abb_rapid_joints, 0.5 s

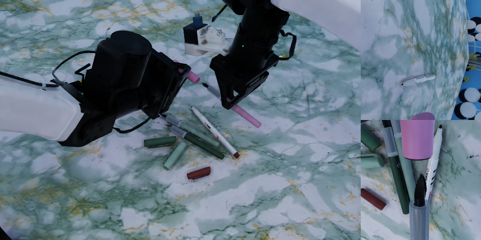R joints 36 122 105 -79 -17 -19, 286 -37 97, -25 18 -95, 76 -58 -31, 10. L joints -37 92 34 31 -1 -90, 338 48 90, 70 -53 -49, 39 -30 87, 17. Camera -109 9 707, 49 5 -87, 10 -100 0
T_ROB_R: MoveAbsJ [36.1,121.8,104.6,-79.0,-16.8,-18.6], vmax, fine, tool0;
T_ROB_R: g_MoveTo 10.0;
T_ROB_L: MoveAbsJ [-36.5,92.4,34.1,30.6,-0.5,-89.7], vmax, fine, tool0;
T_ROB_L: g_MoveTo 16.7;

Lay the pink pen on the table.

T_ROB_R: MoveAbsJ [36.1,121.8,104.6,-79.0,-16.7,-18.8], vmax, fine, tool0;
T_ROB_R: g_MoveTo 0.0;
T_ROB_L: MoveAbsJ [-38.4,92.3,34.4,30.2,-2.1,-90.7], vmax, fine, tool0;
T_ROB_L: g_MoveTo 0.0;
